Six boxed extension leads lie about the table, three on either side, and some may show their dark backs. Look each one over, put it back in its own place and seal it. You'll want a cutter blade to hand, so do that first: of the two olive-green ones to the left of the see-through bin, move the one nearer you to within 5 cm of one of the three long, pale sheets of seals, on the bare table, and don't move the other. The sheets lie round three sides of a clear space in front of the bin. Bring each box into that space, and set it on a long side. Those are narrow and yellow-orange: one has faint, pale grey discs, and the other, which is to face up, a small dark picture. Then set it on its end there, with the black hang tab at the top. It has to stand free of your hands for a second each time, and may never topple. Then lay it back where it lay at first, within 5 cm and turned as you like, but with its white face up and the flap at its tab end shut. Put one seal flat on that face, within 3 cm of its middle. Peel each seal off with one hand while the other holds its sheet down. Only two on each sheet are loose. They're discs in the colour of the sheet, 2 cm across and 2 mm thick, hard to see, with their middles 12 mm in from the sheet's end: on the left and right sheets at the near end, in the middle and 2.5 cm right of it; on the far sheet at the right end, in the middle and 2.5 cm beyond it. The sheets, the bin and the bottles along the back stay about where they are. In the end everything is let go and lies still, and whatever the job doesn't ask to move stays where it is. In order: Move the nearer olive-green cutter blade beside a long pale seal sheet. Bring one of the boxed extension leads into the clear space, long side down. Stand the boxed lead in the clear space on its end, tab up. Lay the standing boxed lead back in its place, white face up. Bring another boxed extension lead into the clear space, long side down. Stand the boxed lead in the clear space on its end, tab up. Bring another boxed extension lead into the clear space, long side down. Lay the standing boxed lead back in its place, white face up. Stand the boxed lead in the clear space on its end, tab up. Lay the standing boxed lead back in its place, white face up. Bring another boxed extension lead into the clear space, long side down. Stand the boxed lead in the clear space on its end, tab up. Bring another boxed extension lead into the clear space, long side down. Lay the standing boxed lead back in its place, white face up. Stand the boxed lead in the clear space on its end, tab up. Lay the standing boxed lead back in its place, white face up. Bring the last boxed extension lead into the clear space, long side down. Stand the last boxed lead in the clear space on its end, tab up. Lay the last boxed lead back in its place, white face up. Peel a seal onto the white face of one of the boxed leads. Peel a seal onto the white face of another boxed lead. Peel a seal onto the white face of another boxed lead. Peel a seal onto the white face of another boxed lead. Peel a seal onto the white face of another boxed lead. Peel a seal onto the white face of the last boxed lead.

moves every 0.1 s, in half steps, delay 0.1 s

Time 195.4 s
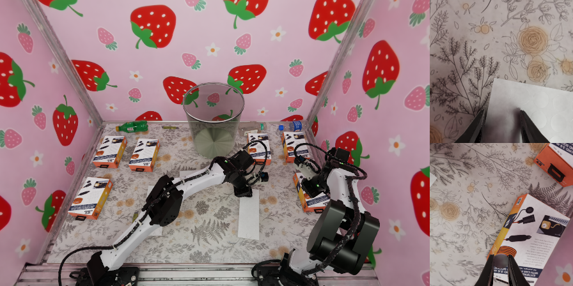C551 R590699353493594533588490547018 L536721360550586501502499400043

R578526533493522502500 L535414516514502475500
R546534512490514503500 L537408518514502475500
R528538503490508503500 L537402518515502474500
R518532499490506503500 L536402519516502475500
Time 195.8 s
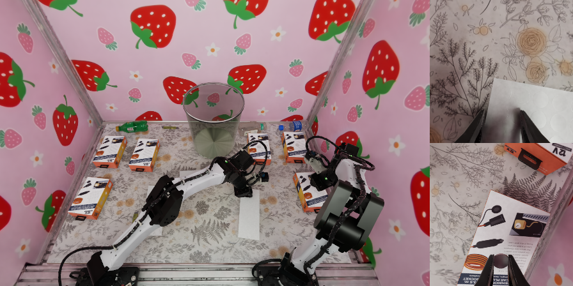C551 R600703359493595530592495538018 L537721359551586500502499400043

R516526499493504502500 L534402521516502475500
R517516500 L534402521515502474500
R517508500 L533402522515500474500
R517504500 L533402522515500474500
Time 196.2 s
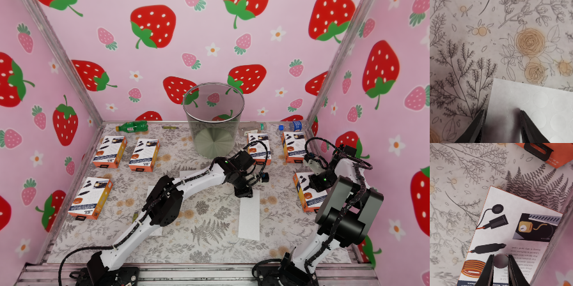C551 R600707358491596527593498538018 L537721359551586500502499400043

R517504500 L533402522515500474500
R517504500 L533404522514500475500
R517504500 L530408520515500476500
R514504501 L527414518513500480500
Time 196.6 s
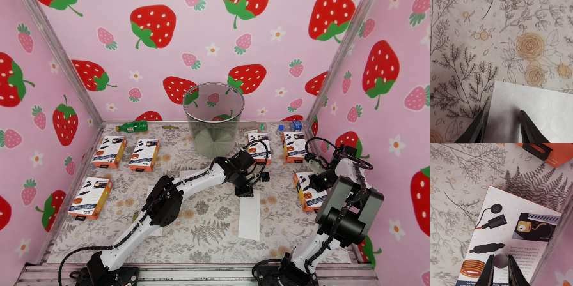C551 R601707358491596527593498537018 L538719360553585501501501400043

R508502499 L521428516510500483500
R504500501 L513460510506500489500
L505494504
L497516500
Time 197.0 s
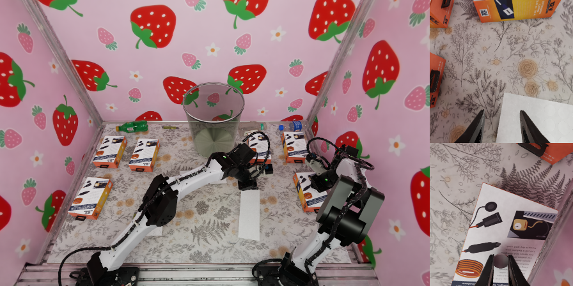C551 R602707358492596526593498536018 L542707362561579506501507400043

L494520498
L494520498
L494520498
L494520498
L494520498
L496518499
L496516499
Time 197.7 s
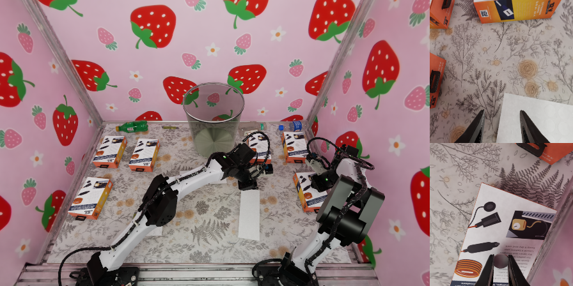C551 R602707359492596526593497536018 L542708362561579506501507400043

L497512500
L497512500
R498506499 L498510489498500503500
R498512499497500500500 L498508476496502505500
R495522496495500504500 L499498442497502508500
R495530494491500506500 L503480410498504506500
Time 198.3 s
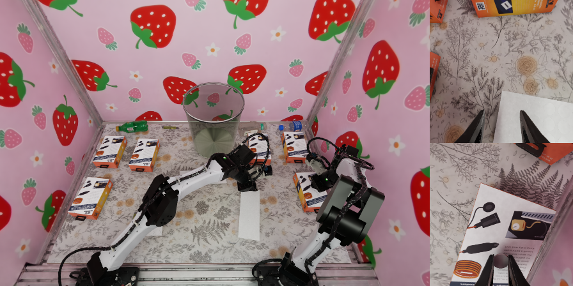C551 R602708359492596526593497536018 L541711360559581504501505400043

R493526492491500506524 L510458373503508500500
R495514494495500504524 L522426361510508487500
R497496498500500500516 L511430358513510482500
R500486500502500497500 L498454363512508484500
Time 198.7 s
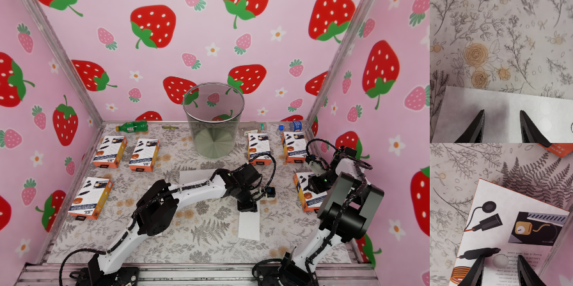C551 R602711358491597524593500536040 L539714337553585496493500400043

R496464509512500494500 L476490385509508492500
R492440517520500490500 L466512405504506498500
R457436528529496492500 L474518445504502501500
R423442532531492496500 L484512475504498501500
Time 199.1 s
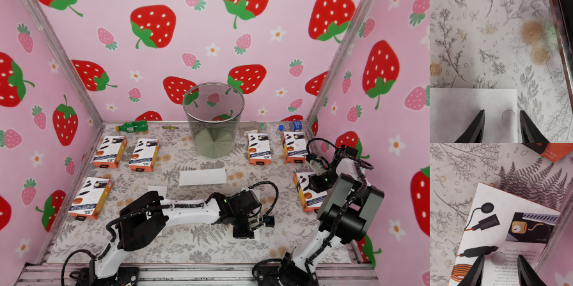C551 R603707359493596528593496536041 L533717314551586491484499401043

R366472535529482504500 L500496503505496496500
R332494537527474510500 L506490509505494496500
R316506535529472514500 L506486512505496496500
R315502534532472514500 L504488511504496498500
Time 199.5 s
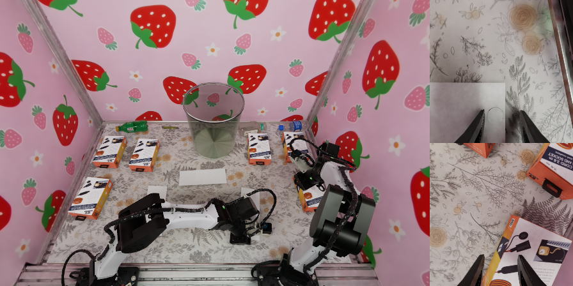C551 R583705363490592537589491546041 L531721311550586491484498401043

R320500530534472515500 L503488510506496499500
R322500527534472515500 L504488508504496498500
R346512509524474515500 L503488510504496498500
R369524492515478514500 L503488510504496498500
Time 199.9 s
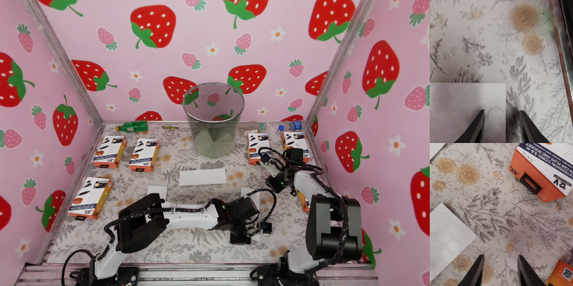C551 R555709365478588542579491561041 L531721311550586491484499401043

R416530479503486510500 L504488508
R447536470494492505500 L504488505
R476538472489498502500 L504488505
R488546469484500501500 L505488504
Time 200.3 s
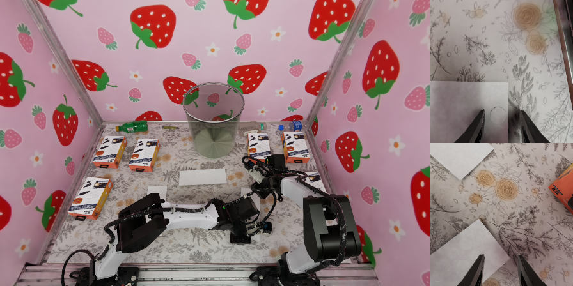C551 R542714361472587539573493568041 L531721312549587492486500401043

R494548471484500501500 L504488501
R495544474486500499500 L504488501
R495538476487500500500 L504488501
R496530479490500500500 L504492501
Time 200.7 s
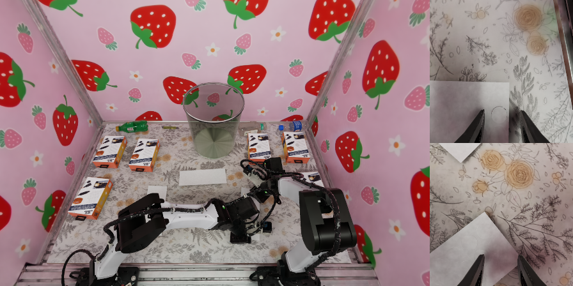C551 R541720358472590532573498568041 L531720312550586493486500401043

R497522480493500500500 L503496500
R498518479493502500500
R498516479494502498500
R498514476494502498500
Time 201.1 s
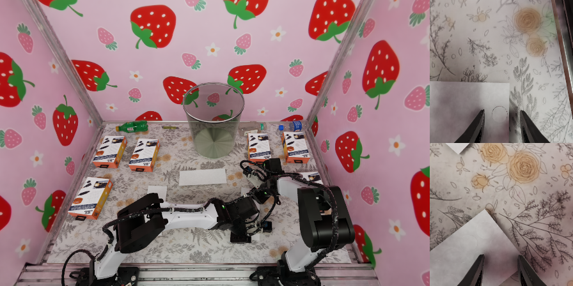C551 R542722358472591530573500568041 L531719312550586493486500401043

R500514477494500498500
R500514477494500498500
R498514476494500498500
R498514476494500498500
R498514476494500498500
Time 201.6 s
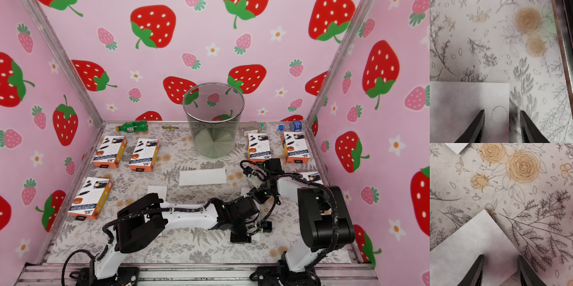C551 R542722358472591530574500567041 L531719312550586493486500401043

R500514477494500498500
R498514479492498497500
R498514479491498498500
R500514480491498498500
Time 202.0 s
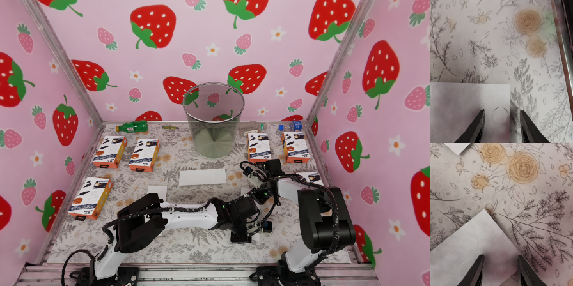C551 R541722358472591532574499567041 L531719313551586493486501401043

R500514480491500498500
R500514480491500498500
R500514480491500498500
R500514480491498498500
R500514480491498498500
R500514480491498498500
R501514478491498498500 L497508500
R500514480491498498500 L497512500500500503500
R500514480491498498500 L494526498498500506500
R500514480491498498500 L492538497498500509500
R500514480491498498500 L488550496497500510500
R500514480491500498500 L485564496495500514500
R500514480491500498500 L484570495495500516500
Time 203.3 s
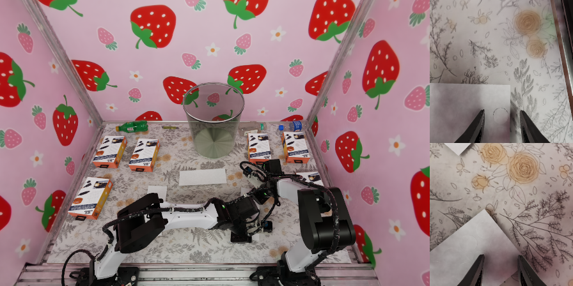C551 R541722357472591532574499567041 L531719313551586493486501401043

R500514480491498498500 L482574494495500516500
R500514480491498498500 L484564495495500514471
R502514481491498498500 L482558497495500514471
R502514481491498498500 L482560494496500515484
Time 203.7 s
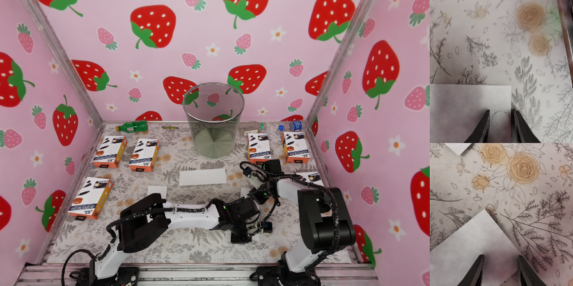C551 R541722357472591532574499567041 L532721313550586493486500401024

R502514481491500498500 L479562492495500516495
R502514481491500498500 L479558492495500514495
R502514481491498498500 L479554494495500514500
R502514481491498498500 L482542494497500510506
R502514481491498498500 L485528494497500508500
R502514481490500497500 L488514496498500506500
R502514481491500498500 L491500498500500503500
R502514481491498498500 L490484497500502500500
R502512481491498498500 L490466497501502498500
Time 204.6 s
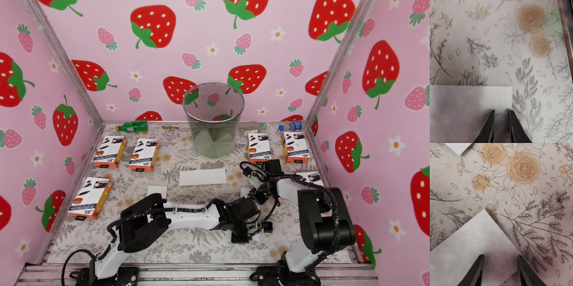C551 R541722357472591532574499567041 L532721313550586493486500401018

R502514481491498498500 L469452512
R502514481491500498500 L449446524499504502500
R502514481491500498500 L412452557496502505500
R502514481491498498500 L379468582493498512500
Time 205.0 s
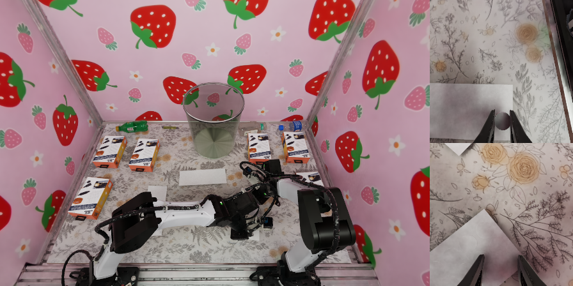C551 R541722357472591532574499567041 L531711315554584495486503401018

R498504489496498499500 L354484595492494517500
R496494499500498503500 L346492595492496517500
R490474520511496506500 L346502589491496516500
R483454540521496508500 L348508586489498514500
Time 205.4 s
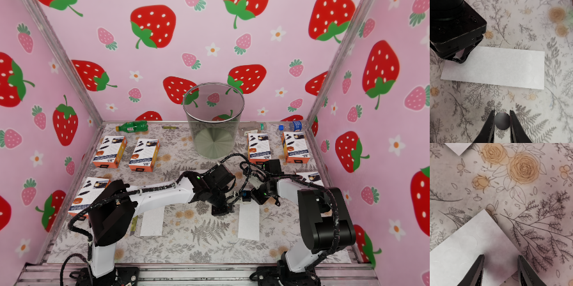C551 R541722357472591532574499567041 L512703335553585499495503400018

R482434547528496509500 L348516586489496514500
R482414554537496510500 L349520582488496513500
R485408556537496510500 L351516578489496512500
R486412552536496509500 L357510578488496509500
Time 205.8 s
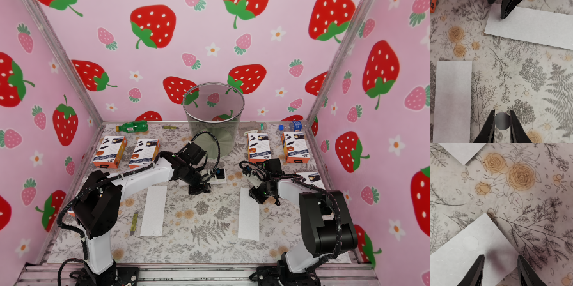C551 R540719359472589536574496568041 L489702355549587503505501400018

R486432545528496509500 L362500581492496504500
R488444543526496509500 L364498581492494501500
R487450540523496510500 L362510577489494502500
R487450540521496508500 L363522572486494502500
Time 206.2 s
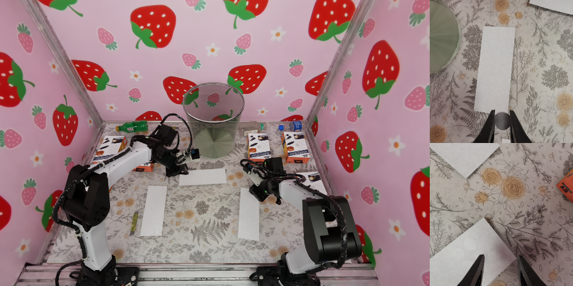C551 R540715360471587540574493567041 L466696374548587512515505401018

R487450540521496508500 L364530571484492501500
R487450540521496508500 L364532568486492499500
R488454539521496508500 L366534569487490498500
R493462532518498506500 L369538572488490496500
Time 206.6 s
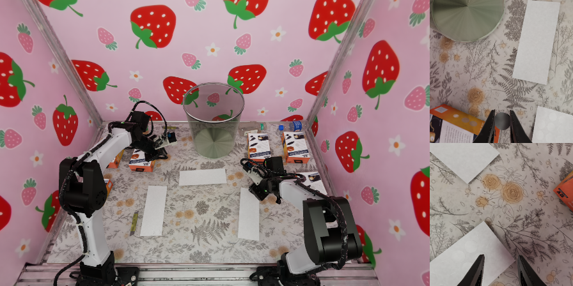C551 R539713362469585543573492568041 L442694392546587520526508404018

R498478519510498503500 L377546568489490494500
R501492508 L386554562489490494500
L412562541488494493500
L435564526485496494500
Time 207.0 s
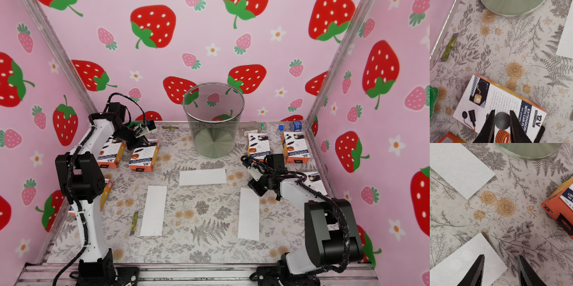C551 R538709365467581548572490568041 L419695408543586529536513408018

R501504498 L472572501480502493500
R501504498 L494578485477504490500
L506578475476504492500
L506572475477504490500
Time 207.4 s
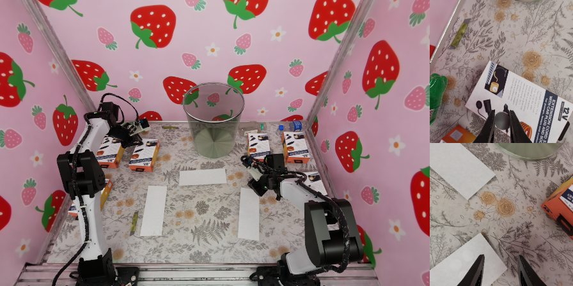C551 R538709365467581548572490568041 L413699412542586529539512409018

R501504498 L506564475479504492500
L506560475479504492500
L505556476480504493500
L505552476482504491500
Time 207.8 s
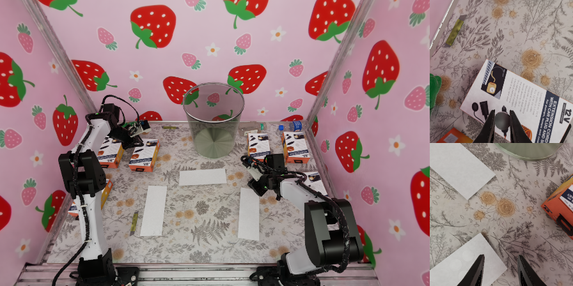C551 R538709365467581548572490568041 L413701412542586527538510408018

R503502500 L507548478483504492500
L506548479483504492500
L504544481485502494500
L502530484488502496500
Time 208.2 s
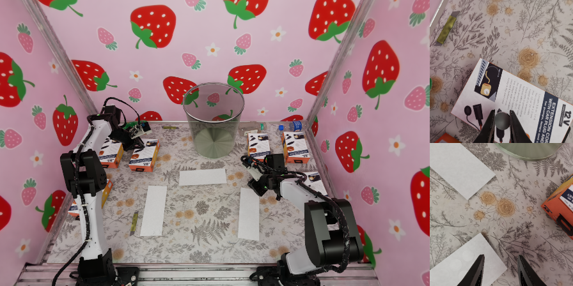C551 R538709365467581548572490568041 L414705411544587523538506407018

L500510490
L499500494
hold
hold
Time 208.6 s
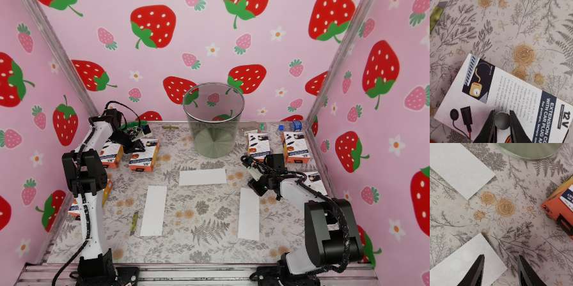C551 R538709365467581548572490568041 L414707409546587519537501407018

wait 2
L499502502
L499506502
L500518500497500500500
L500528497494500501500
L500530497493500500524
L500526497493500500524
L500508500497500500515
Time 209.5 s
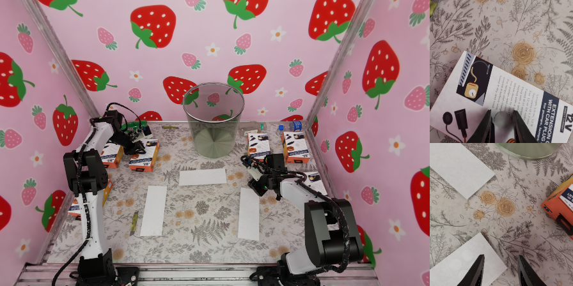C551 R538709365467582547572490568041 L414710409546587517537499407034

L499500504502500501500
L497476510510498503500
L497454518516498505500
L504444505520496507500
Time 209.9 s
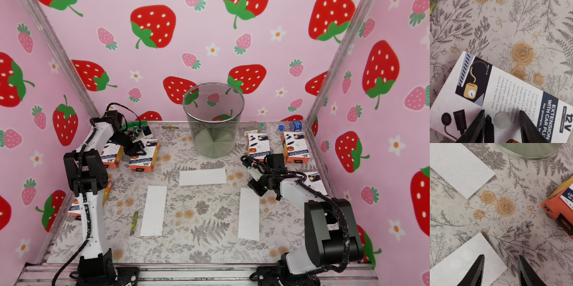C551 R538709365467582547572490568041 L414710409547587517537499407042

L511434488521494508500
L531436446517490510500
L542438421516488512500
R487500500500498500500 L560454390513488512500
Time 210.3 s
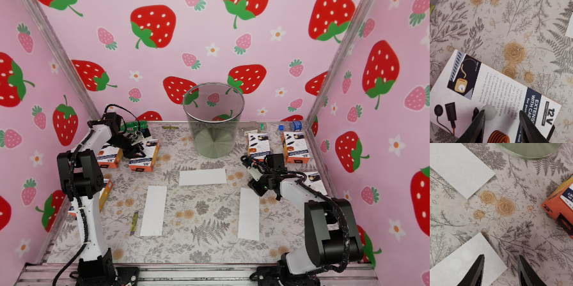C551 R538709365467582547572490568041 L415707401546587519539500408042

R477500500497496500500 L568466379513488512500
R443502502494490501500 L564482368513486512500
R407502500492482501500 L558490366513484512500
R369502494489474502500 L551496366513480510500
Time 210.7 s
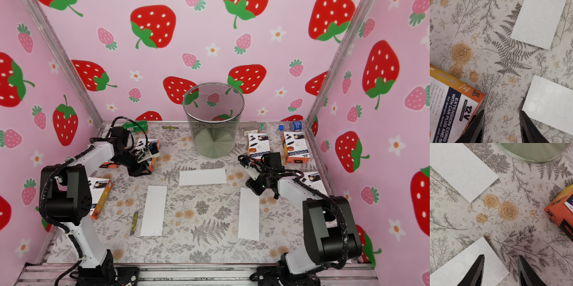C551 R534709366466582545569490571041 L427705375542589518540500408042

R350502490484470501500 L548500366514478508500
R337500490486468499500 L545506366515478506500
R332500491487468500500 L544512365516478505500
R334504488488468499500 L540520373516482502500
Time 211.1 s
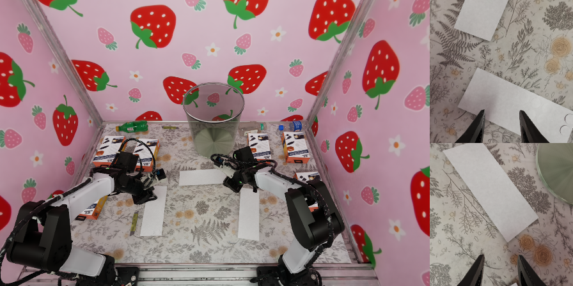C551 R508708366457584533553493585041 L437707347539590520542501409042

R336510485487468498500 L537528378514484501500
R339510482487470498500 L525532404510490500500
R340508477488470499500 L516534425507494500500
R336506475490470500500 L503534462504492505500
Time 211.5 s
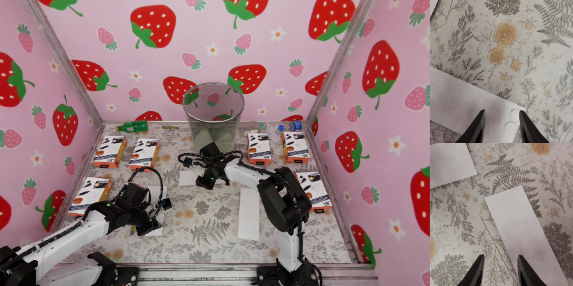C551 R479708366452585522534495594041 L444712323539590520540503408042

R334504475493468502500 L495536484500492507500
R341512478495470504500 L492528501501492508500
R352520477496472505500 L491526506501492508500
R388534476496478502500 L493516510504492508500
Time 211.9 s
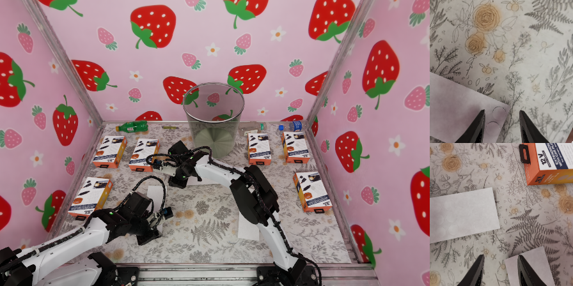C551 R450708366447584514518495598041 L444717317537592516540500408042

R418542476496482499500 L494510511506494505500
R462548474492488494500 L496506512508494503500
R487550478490494490500 L496504512508494503500
R504548478488496489500 L497504510508496503500
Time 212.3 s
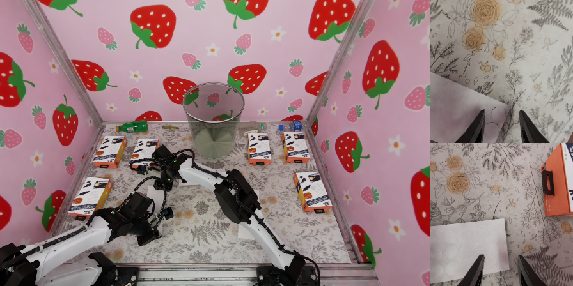C551 R437715365447584510511495599041 L444718317536592515541499409042

R506546479489496492500 L497504510508496503500
R504542481490496493500 L498504509508496503500
R504538481492498494500 L498504506506496502500
R503530482492498494500 L496502505
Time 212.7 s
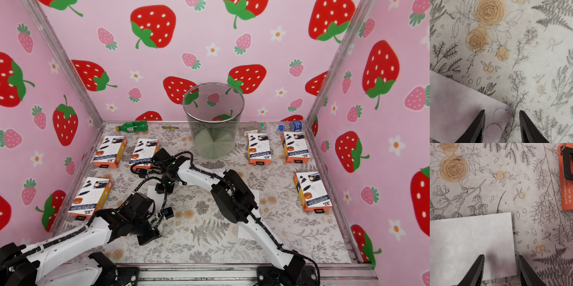C551 R438721364450587507510498599041 L443719318534592517542501409042

R503524482494498495500 L499498504
R503518482494498495500 L500496503
R503514482495498496500 L502496501
R503514482495498496500
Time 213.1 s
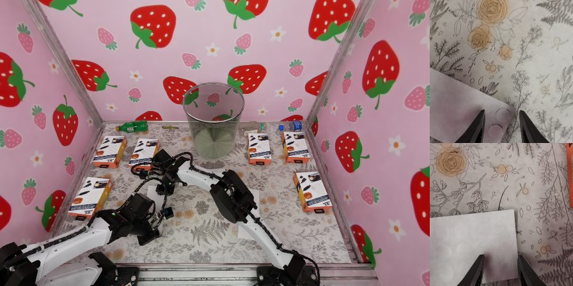C551 R439722363451587506510499599041 L443719319533592519543503410042

R503514482495498496500
R503514482495498496500
R503514482495498496500
R505514484495498496500
R504514485495498496500
R505514486495498496500
R505514486495498496500
R505514486495498496500
R505514486495498496500
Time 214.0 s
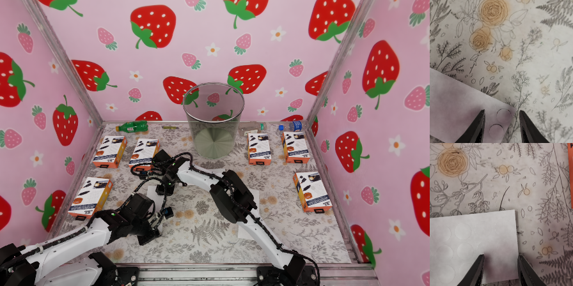C551 R438722363451587506510499600041 L443719319534592519543503410042

R506512489495500496500
R507514488496500495500
R508514489496500495500
R507512490496500495500
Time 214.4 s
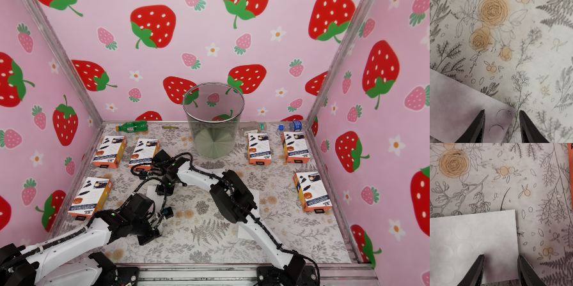C551 R438722363451587505509499600041 L443719319534592519543503410042

R507512490496500495500
R508514489496500495500
R508514489496500495500 L498504496497500500500
R507512490496500495500 L496510495495500504500
R507512490495500494500 L493520490490500507500
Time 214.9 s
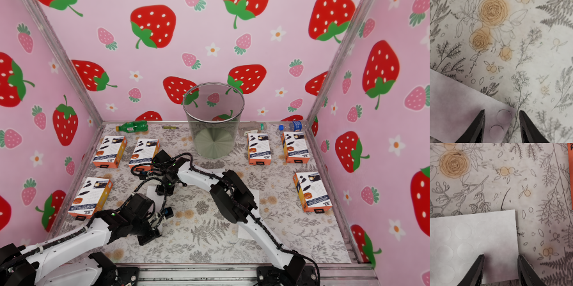C551 R438722363450587506509499600041 L443719319534592519543503410042

R507512490495500494500 L489530484484500511500
R507512490495500494500 L489532484484500511500
R507512490496500495500 L491526486486500509500
R506510492 L493518490491500506500
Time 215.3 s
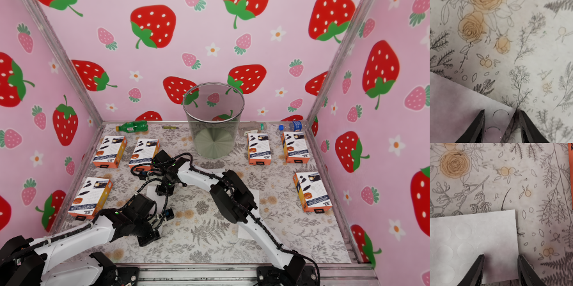C551 R438722363450587505509499600041 L442722317530594514543500410042

R506510495 L493516490491500506500
R506512495 L491518488491500506472
R506510495 L492520487490500507472
R505510496 L489522482487500508484
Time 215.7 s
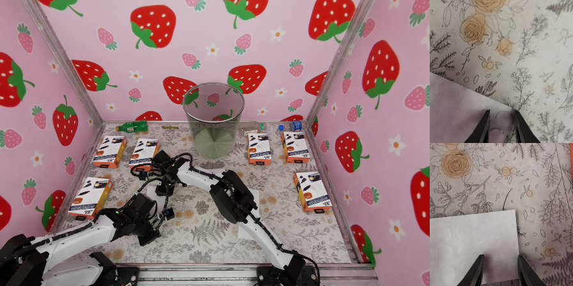C551 R438722362450587505509499600041 L443722318531594515543500410024

R507510498 L485522484488500509500
R507510498 L486520485490500507500
R505510496 L488516486492500507500
R505510496 L490510490494500505506
R507510498 L490504493498500503500
R507510498 L494498495502500501500
R505510496 L496490499504500498500
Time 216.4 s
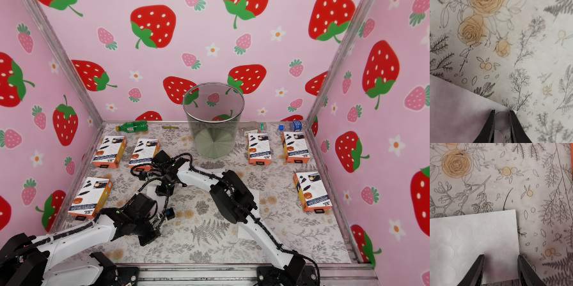C551 R438722362451587505509499600041 L443722318531594514543499410018

R505510496 L499476502509502494500
R507510498 L502466504513504492500
R505508496 L486462505511506496500
R505510496 L470462503507508498500
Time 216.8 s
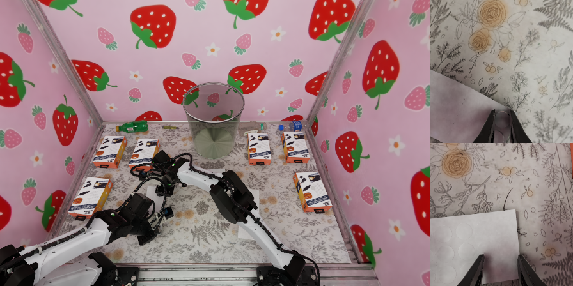C551 R438722362451587505509499600041 L443717319535591520542504409018

R507510498 L440458523503500502500
R507510498 L422446544504494505500
R506510499 L400438570506488505500
R507510498 L387440578508486506500
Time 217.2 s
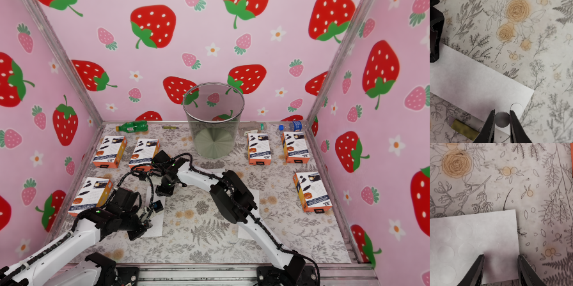C551 R438722362451587505509499600041 L433711324533591526549507413018

R505510496 L370458573501482508500
R505510496 L364468565497482508500
R507510498 L358470563495482506500
R507510498 L353468562498480503500
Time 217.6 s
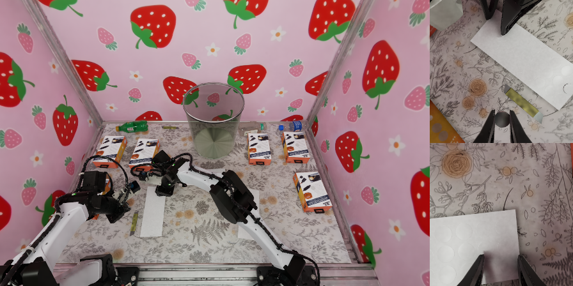C551 R438722362451587505509499600041 L410704337523592532565510425018

R505510496 L352466564500482503500
R507510498 L349468564503482502500
R507510498 L360480560503484500500
R505510496 L370494553501484498500
